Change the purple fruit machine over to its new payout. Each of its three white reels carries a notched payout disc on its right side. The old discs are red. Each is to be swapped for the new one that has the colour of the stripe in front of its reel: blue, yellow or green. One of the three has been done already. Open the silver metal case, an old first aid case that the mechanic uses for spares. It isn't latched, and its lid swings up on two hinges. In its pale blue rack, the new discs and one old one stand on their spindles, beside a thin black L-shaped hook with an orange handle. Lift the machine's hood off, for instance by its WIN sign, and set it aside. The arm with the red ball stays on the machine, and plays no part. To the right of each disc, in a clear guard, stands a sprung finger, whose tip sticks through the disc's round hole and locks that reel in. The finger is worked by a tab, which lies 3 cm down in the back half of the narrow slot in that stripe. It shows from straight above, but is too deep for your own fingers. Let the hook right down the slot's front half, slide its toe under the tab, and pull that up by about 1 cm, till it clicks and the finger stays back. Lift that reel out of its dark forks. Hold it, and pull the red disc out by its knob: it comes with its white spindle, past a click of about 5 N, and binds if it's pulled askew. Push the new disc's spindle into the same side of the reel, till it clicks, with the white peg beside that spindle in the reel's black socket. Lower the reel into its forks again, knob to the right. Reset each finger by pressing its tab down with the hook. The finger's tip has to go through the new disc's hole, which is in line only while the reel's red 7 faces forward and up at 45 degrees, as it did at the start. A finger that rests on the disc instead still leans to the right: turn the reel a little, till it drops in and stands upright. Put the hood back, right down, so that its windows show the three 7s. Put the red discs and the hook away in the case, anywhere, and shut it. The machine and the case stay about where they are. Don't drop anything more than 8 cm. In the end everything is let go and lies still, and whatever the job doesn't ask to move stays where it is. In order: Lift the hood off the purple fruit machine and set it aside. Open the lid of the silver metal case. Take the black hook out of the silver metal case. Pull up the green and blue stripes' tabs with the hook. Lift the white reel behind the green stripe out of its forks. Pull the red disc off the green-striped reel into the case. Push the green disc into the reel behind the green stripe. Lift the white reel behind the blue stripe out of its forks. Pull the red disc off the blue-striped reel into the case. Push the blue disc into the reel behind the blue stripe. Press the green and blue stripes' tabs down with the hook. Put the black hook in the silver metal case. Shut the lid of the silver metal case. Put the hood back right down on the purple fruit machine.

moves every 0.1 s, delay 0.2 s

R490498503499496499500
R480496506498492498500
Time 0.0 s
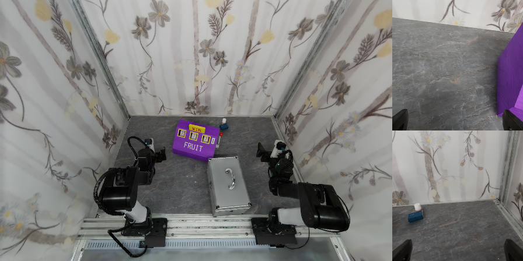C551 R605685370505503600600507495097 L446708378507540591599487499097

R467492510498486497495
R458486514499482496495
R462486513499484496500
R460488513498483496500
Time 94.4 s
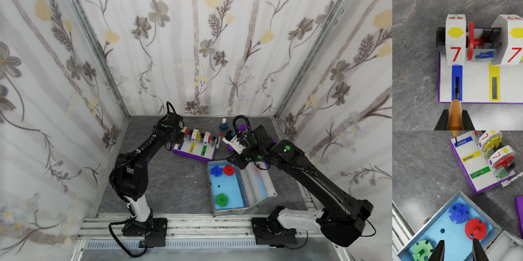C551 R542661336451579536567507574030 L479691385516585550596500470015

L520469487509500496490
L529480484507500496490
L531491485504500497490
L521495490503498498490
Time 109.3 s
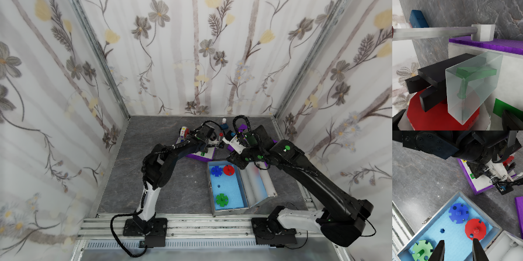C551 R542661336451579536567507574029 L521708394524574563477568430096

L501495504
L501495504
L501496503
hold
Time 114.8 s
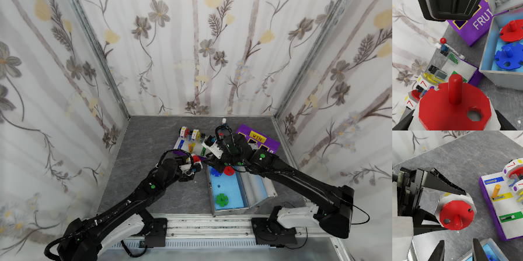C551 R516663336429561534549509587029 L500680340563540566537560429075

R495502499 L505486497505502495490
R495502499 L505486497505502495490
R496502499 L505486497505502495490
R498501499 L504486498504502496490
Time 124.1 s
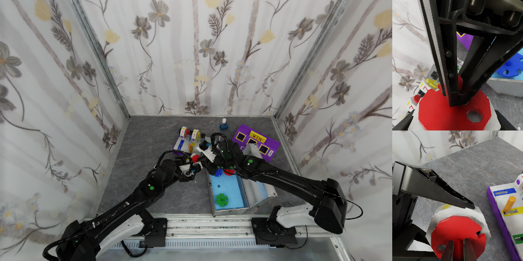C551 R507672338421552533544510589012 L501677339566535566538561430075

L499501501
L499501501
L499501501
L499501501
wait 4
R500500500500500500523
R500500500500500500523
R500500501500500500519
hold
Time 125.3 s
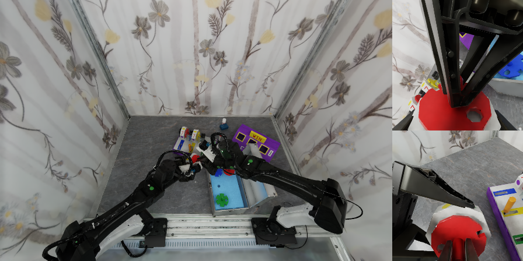C551 R507672338421552533544510589024 L501677339566535567538561430075

R500498501 L501501498
R499498501 L501501498
R499497501 L501501498
R500498501
R500497501
R499498500
R499498500
R499498500
R500498501
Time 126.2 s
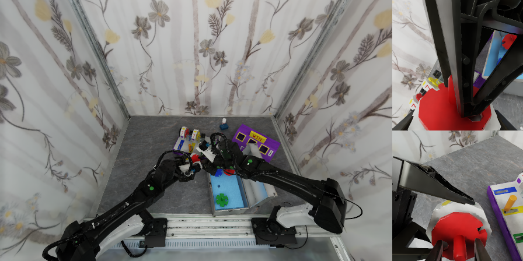C551 R507672338421553532544511589034 L501677339565535567539561431075

R500498501
R500498501
R499498500
hold
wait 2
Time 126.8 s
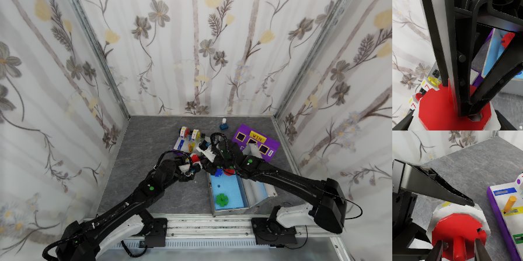C551 R507672338421552533544510589034 L501678339565536567538561431075

R505495498
R509490496
R514486494
R518482492
R519482492
R518484491
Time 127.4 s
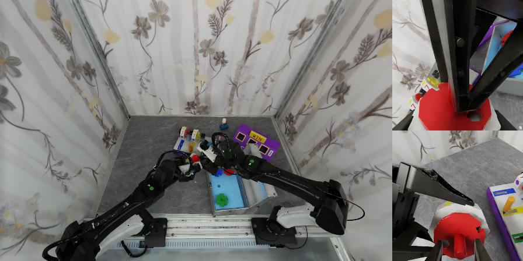C551 R509670337421551533544510589034 L501677339565536567538561430075

R512491491498498498500
R508497493498498498500
R505501494498498498500
R504502495498498498500
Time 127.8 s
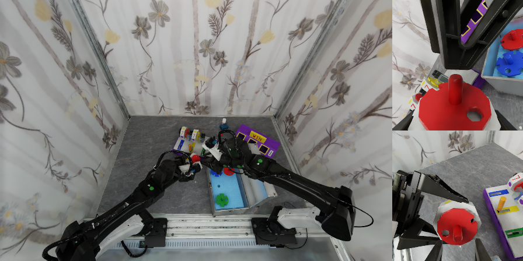C551 R513665336421550534545510589034 L501677339565536567538561430075

R504501495
R504500495
R503499496
R502497497
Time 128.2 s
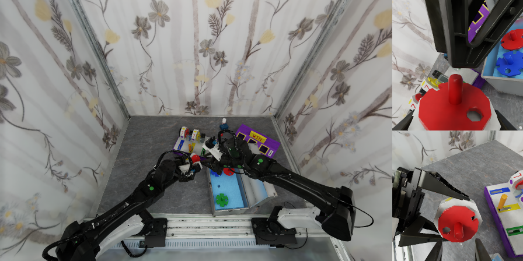C551 R513666336421552533544511589034 L501677339565536567538561430075

R501497499
R500498500
hold
hold
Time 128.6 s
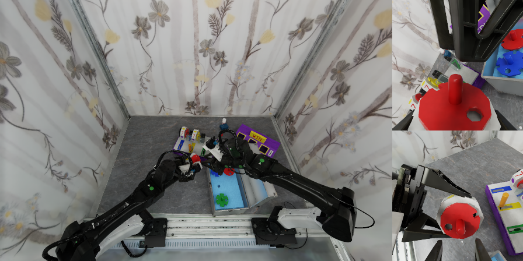C551 R514665335421552532543511589034 L501677339565536567538561430075

R501498500500501499500 L501499501
R503495499499502499500 L501498501500502499490
R504493499499502498500 L501497501499502498490
R505493499498503498495 L502496500499503497490
R506495499498504497495 L503495501499503497490
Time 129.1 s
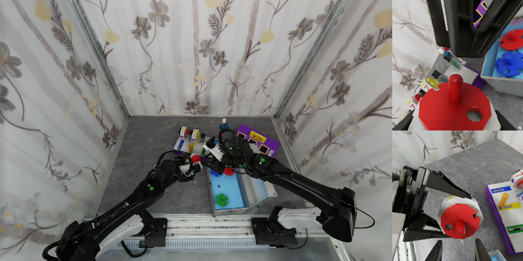C551 R514663334421553532543511589034 L501677339566536566538560430075

R506498499497504497500 L503495501499502497490
R505501499498504497500 L503495501500501497490
R504503500498503498500 L502495502
R503504501498503498500 L502494503
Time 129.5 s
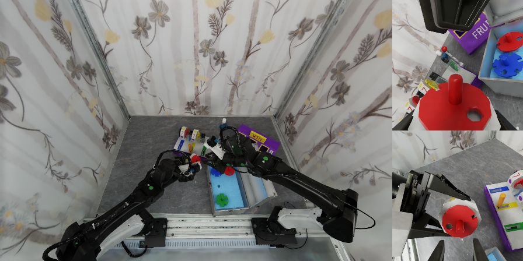C551 R515661334422554532544511589030 L501677339568536564537559428075

R502503502498503499500 L501495503
R501502501 L501495503
R500502501 L501495503
R501502501 L501496502
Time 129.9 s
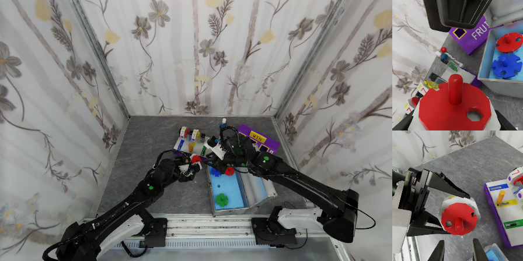C551 R516661334423555532545511589030 L501677339569535564537559428075

R501501502 L501497501
L500497501
L500498501
L500498500
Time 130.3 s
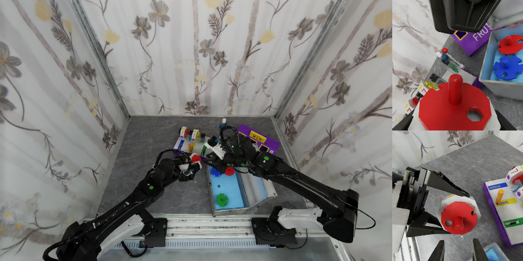C551 R516661334424555533547512588030 L502677339569534564538558428075

hold
hold
hold
hold
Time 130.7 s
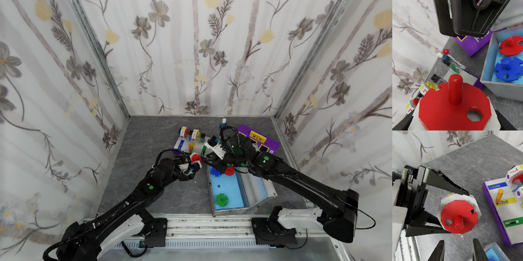C551 R516661334424555533547512587030 L502676339569534564538558428075

R494507502
R488513505
R484517508501500500500
R482520508
R484519507
R487517506
R488516505
